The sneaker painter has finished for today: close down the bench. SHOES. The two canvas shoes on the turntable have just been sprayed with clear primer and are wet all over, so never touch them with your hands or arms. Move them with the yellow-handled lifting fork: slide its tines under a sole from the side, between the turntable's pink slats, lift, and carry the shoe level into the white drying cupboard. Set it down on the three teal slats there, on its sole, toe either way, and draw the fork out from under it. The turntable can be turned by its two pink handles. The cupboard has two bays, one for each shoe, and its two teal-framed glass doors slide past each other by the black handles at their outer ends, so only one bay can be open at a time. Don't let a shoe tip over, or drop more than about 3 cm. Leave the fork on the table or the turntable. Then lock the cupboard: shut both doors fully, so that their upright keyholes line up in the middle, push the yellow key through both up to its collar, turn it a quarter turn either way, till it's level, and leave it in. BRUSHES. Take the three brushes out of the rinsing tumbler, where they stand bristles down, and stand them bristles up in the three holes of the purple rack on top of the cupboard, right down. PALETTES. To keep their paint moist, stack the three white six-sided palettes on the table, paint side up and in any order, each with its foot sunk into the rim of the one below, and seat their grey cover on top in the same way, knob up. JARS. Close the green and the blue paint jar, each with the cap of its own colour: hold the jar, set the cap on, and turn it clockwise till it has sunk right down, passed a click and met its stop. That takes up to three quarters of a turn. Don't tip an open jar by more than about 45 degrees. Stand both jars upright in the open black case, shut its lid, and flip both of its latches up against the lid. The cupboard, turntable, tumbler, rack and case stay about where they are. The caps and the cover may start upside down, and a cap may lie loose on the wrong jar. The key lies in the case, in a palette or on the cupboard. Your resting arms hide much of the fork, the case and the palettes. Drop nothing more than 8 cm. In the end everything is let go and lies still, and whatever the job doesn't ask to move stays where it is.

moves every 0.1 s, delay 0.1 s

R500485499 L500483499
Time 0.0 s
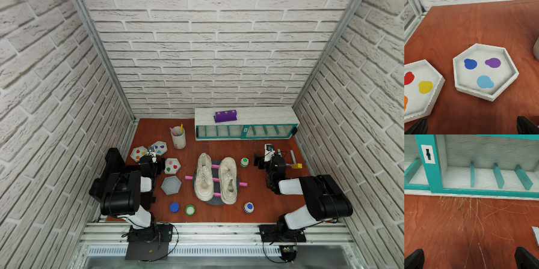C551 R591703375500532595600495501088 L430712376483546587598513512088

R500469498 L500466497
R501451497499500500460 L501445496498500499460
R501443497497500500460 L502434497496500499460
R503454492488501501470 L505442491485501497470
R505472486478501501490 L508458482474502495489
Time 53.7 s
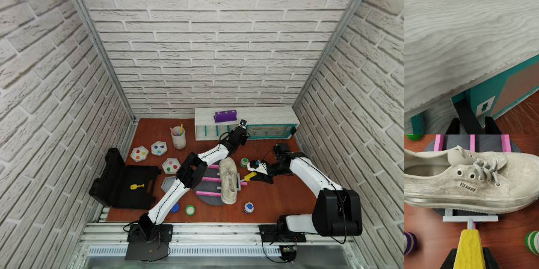C551 R562695338428569505509503600022 L565700415541537584590502456025

L500491486502505499508
L492487475502504499505
L486472468503502498500
L483454471504500495500
L483443477505499493500
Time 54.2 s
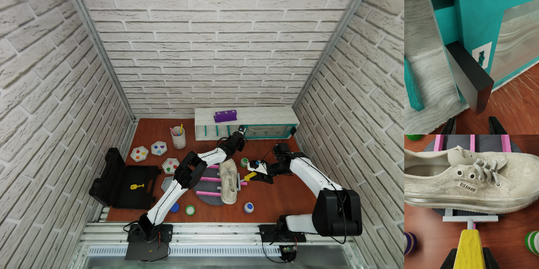C551 R562695338428569505509503600022 L561707407542543580587504452033

L477445483503498494500
L469457485499496496500
L463467483495495499500
L458474482492495500500
L462482486493495501500
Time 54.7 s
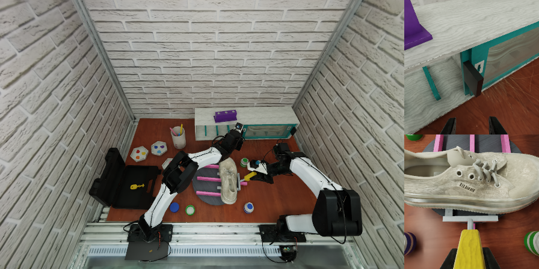C551 R562695338428569505509502600022 L554690399544541580588501452033

L459486485492494502500
L458490482491494503500
L456493479490495503500
L466492484493496502500
L470493486495496501500
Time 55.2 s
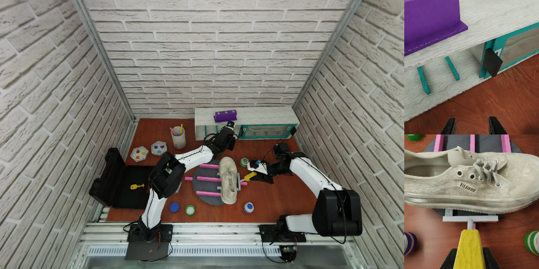C551 R562695338428569505509503600022 L541685393539549578590500456033

L473496486495496501500
L472500485494496502500
L473497487495496502500
L476495489496496501500
L478496490496497501500
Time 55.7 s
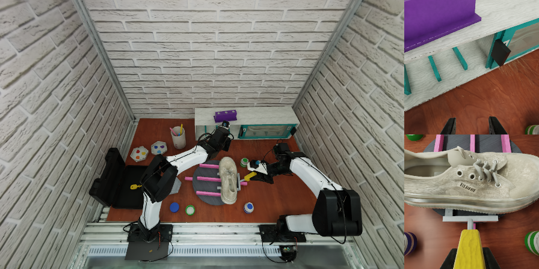C551 R562695338428569505509503600022 L534683389536553577591499458033

L480497491497497501500
L481499491497497501500
L481499491497497501500
L481498491497497501500
L483497492498497500500
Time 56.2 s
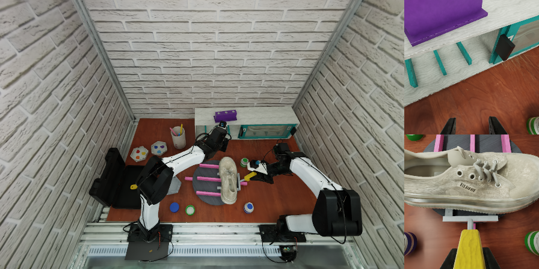C551 R562695338428569505509503600022 L530683387535555576591499459033

L486497494498497500500
L488498494
L489499495
L490498496
L490497496
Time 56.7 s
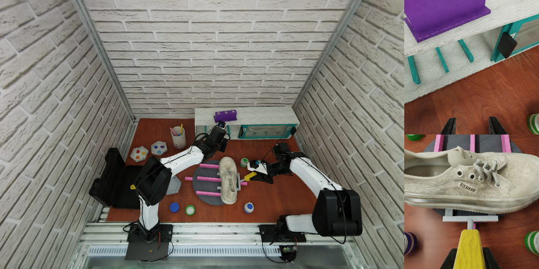C551 R562695338428569505509503600022 L529683387534556575591499460033

L491497497
L494498498
L497501499
L498503500
L499503500
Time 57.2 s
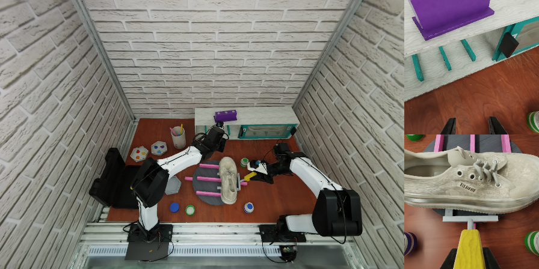C551 R562695338428569505509503600022 L527681386534556576592498461033

hold
hold
hold
L487499493498499501500
L474497486496498502500
L462494480494497503500
